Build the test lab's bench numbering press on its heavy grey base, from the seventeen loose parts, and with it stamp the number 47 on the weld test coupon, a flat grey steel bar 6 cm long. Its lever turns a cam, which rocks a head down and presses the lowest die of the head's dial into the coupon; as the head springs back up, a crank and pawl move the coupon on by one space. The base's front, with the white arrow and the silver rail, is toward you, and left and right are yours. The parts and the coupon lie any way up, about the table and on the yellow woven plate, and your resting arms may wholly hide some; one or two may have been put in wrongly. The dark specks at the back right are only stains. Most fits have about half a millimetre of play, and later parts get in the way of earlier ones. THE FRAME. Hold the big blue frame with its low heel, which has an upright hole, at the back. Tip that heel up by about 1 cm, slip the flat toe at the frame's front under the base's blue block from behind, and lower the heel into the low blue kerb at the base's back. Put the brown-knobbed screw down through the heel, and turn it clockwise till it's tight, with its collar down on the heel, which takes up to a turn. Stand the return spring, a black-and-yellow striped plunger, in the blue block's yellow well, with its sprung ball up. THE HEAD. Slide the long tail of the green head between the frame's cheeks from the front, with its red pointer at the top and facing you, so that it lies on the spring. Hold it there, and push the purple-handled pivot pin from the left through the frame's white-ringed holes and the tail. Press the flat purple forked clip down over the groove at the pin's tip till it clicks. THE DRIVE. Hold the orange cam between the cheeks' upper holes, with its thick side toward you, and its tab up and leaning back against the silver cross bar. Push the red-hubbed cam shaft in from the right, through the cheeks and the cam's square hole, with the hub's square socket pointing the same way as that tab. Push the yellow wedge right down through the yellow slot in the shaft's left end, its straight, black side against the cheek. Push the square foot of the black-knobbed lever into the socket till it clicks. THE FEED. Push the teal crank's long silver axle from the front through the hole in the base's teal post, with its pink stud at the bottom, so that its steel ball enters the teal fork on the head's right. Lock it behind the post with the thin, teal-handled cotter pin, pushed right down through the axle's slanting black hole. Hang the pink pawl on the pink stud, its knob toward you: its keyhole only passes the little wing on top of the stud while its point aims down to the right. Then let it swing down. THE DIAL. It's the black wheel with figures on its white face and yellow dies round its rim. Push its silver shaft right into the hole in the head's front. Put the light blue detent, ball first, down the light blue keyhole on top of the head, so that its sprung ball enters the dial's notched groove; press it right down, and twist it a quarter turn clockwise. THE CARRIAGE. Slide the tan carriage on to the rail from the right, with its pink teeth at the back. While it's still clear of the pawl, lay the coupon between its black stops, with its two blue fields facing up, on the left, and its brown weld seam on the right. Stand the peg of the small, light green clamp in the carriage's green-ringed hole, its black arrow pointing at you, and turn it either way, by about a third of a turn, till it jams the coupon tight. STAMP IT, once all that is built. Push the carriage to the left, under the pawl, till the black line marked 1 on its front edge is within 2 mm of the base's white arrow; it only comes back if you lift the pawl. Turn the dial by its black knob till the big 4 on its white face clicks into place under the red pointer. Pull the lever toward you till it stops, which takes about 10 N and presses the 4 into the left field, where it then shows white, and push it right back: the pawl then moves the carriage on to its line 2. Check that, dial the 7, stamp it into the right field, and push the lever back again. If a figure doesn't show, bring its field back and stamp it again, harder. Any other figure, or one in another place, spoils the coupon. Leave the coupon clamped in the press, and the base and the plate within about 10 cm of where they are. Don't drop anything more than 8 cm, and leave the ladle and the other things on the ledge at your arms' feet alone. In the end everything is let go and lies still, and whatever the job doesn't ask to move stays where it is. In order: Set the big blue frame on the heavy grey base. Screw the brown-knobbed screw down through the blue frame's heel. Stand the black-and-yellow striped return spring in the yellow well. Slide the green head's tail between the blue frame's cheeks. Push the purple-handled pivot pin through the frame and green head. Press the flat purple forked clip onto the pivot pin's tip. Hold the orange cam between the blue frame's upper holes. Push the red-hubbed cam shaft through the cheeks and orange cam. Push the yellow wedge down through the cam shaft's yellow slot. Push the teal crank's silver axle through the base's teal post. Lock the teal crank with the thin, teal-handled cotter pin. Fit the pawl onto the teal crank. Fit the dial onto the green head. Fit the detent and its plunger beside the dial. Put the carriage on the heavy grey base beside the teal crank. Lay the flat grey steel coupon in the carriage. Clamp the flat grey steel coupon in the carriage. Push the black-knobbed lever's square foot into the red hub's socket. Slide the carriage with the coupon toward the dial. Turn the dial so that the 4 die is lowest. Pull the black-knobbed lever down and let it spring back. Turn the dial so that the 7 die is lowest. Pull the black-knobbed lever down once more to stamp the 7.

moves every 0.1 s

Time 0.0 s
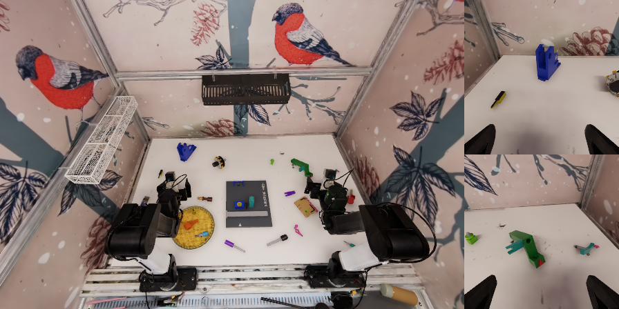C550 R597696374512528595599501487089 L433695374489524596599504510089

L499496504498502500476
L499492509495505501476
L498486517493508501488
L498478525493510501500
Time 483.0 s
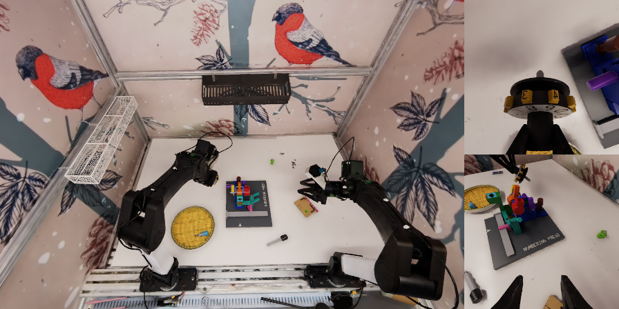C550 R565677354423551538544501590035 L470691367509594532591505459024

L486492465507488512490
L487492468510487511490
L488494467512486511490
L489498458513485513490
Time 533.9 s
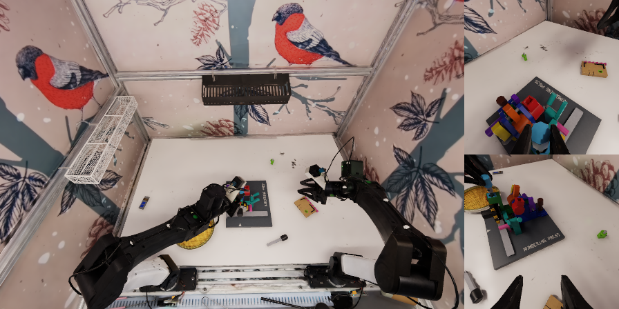C550 R565677354423551537544501590035 L507678347565543562567506426019

L497506500498499503500
L497505500
L497504500
L497504500
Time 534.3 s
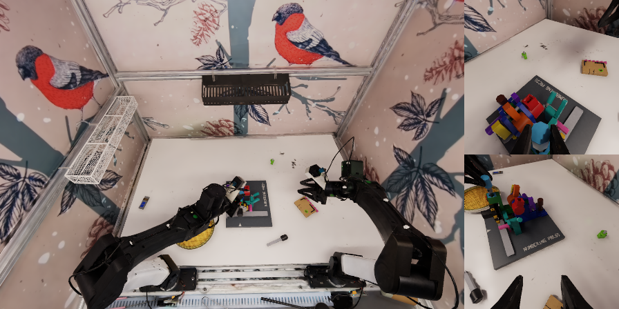C550 R565677354423551537544501590035 L507678347565544562567506426019

L498504500
L498504500
L498504500
L498504500
L498504500
L498504500
L498504500
L498503500
L498503500
L498503500
L498503500
L498503500
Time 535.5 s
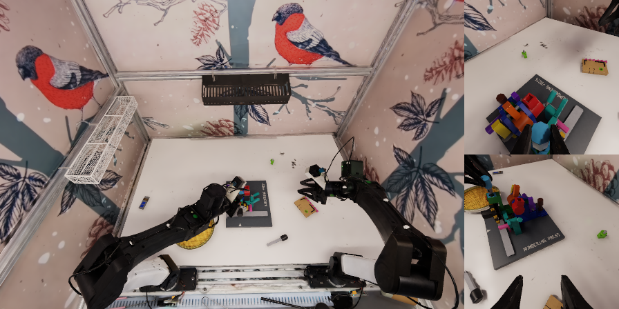C550 R565677354423551537544501590035 L506679347564545562567506426019

L498502500
L499502500
L499502500
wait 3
L498502500
L498503500
L498503500
L498503500
L498503500
L498503500
L498503500
L498503500
L499502500
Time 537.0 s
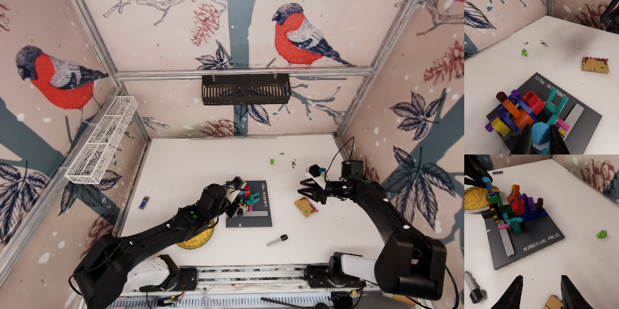C550 R565677354423551537544501590035 L506679347564546562567506426019

hold
hold
hold
L499502500
L498504499
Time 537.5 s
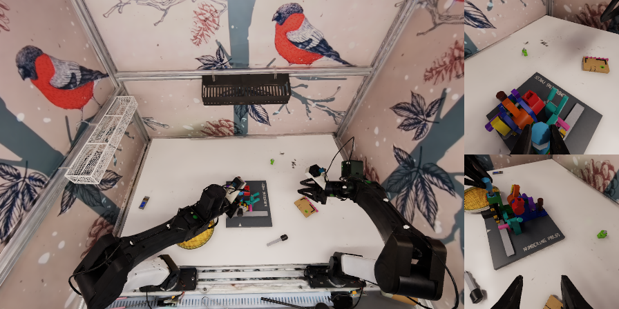C550 R565677354423551537544501590035 L506680347564546562567506426019

L498506499499500501500
L498508499497500502500
L499508499497500503500
L499511500497500503500
L499514500497500502500
L499514501497500502500
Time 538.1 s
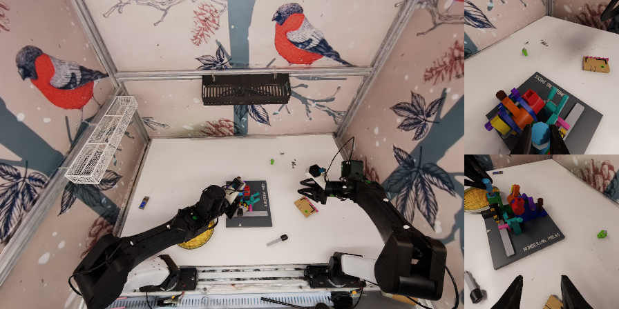C550 R565677354423551537544501590035 L506680347564545562567506426019

L500517500497500502500
L501519499497500503500
L501520499496500503500
L500520499496500504500
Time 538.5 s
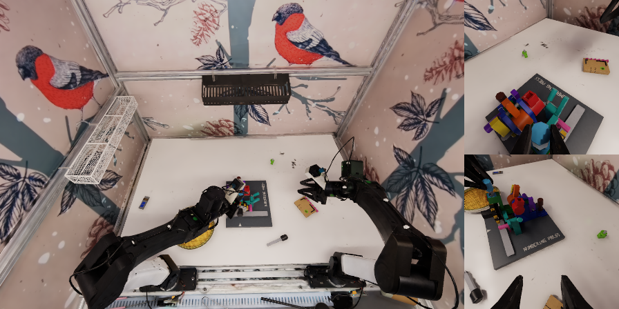C550 R565677354423551537544501590035 L506680347565543563567506426019

L500500500500500500500
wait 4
L498501500498500502500
L496502499495500503500
L497503499495500503500
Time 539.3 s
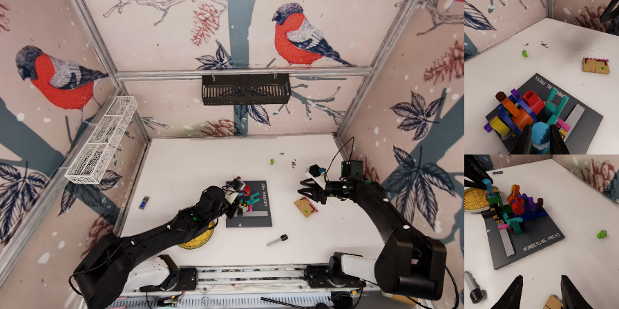C550 R565677354423551537544501590035 L506680347565544562567506426019

L498506500496500503500
L498506500497500502500
L498505500497500502500
L499505500497500502500
L499505500497500502500
L498505500497500502500
L498505500497500502500
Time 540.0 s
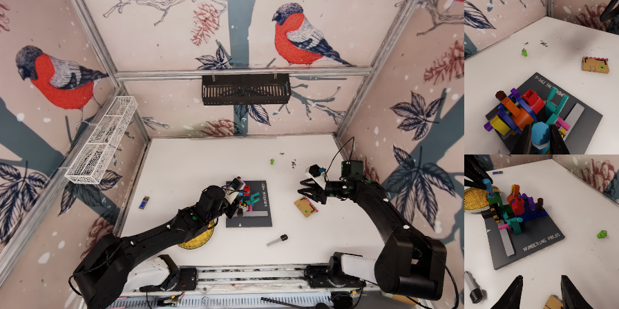C550 R565677354423551537544501590035 L506680347565545562567506426019

L499505500497500502500
L499505500498500502500
L499505500498500502500
L499505500
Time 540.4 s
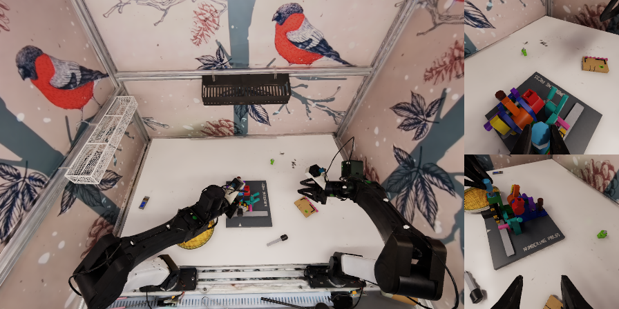C550 R565677354423551537544501590035 L506680347565545561567506426019

L499501500499500501500
L500497500500500500500
L500497500
L500497500
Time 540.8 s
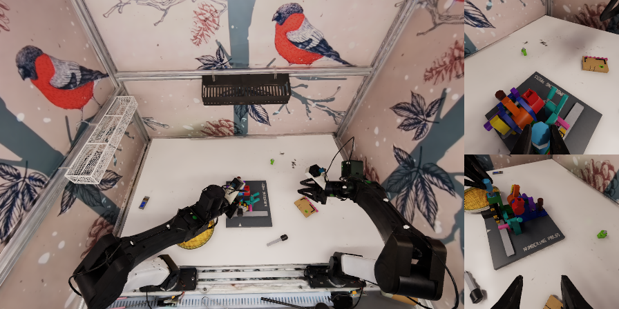C550 R565677354423551537544501590035 L506680347565546561567506426019

L500497500
L500497500
L500497500
L500497501
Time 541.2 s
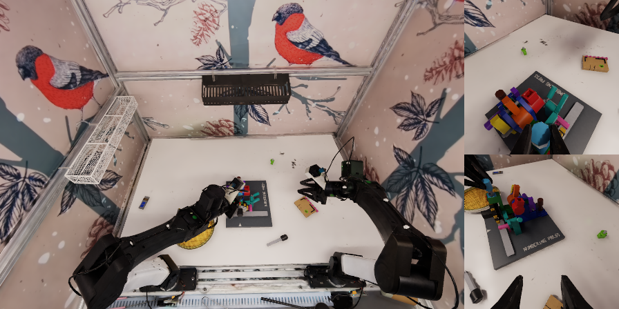C550 R565677354423551537544501590035 L505680347564546561567506426019

L501497501
L501497501
L501497501
L501497501
L501497501
L501497501
L501498501
L501498501
L501498501
L501498501
L501498501
L501498501
L501498501
L501498501
L501498501
L501498501
L501498501
L501498501
L501498501
L500497501499500501500
L499496501498500501500
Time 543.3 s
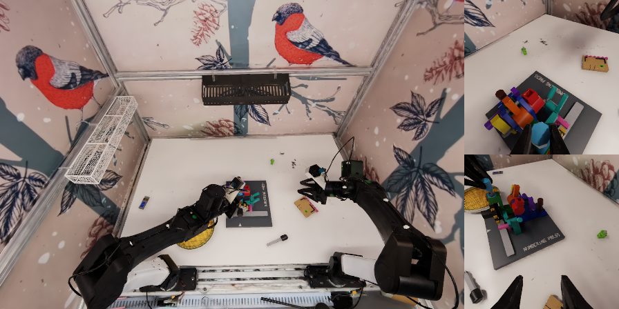C550 R565677354423551537544501590035 L505680347564546561567506426019

L499497501
hold
L498501500
L498502500
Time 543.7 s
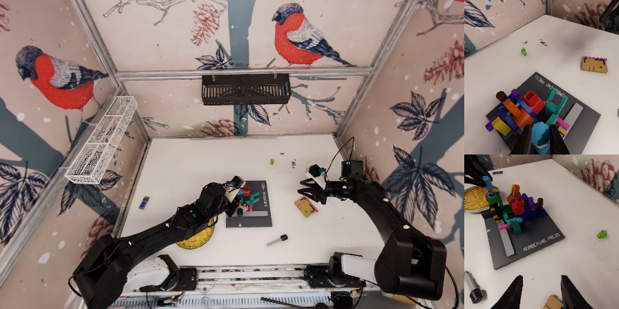C550 R565677354423551537544501590035 L506679347564547561566505425019

L498502500
L498502499
L498502499
L498502499
L499502499
L499502499
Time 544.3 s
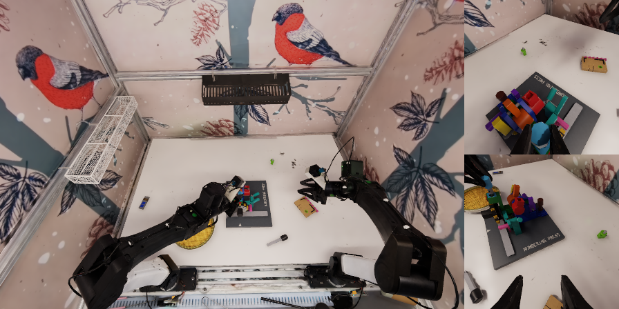C550 R565677354423551537544501590035 L506679347564547560566505425019

L499502499
L499502500
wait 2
L499501500
L498502500499499501500
L498502500
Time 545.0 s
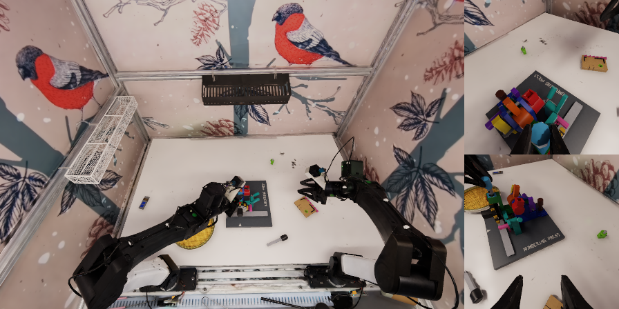C550 R565677354423551537544501590035 L506679347564548560566505425019

L499502500
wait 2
L498502499
L498504498
L498506498499499502500
L498510497498499503500
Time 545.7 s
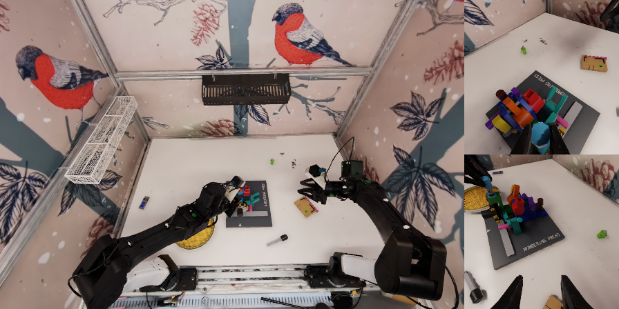C550 R565677354423551537544501590035 L505679347564548560567504425019

L497513498498499503500
L497515498498499503500
L498517499498500503500
L499520499498500503500
L499522498498500503500
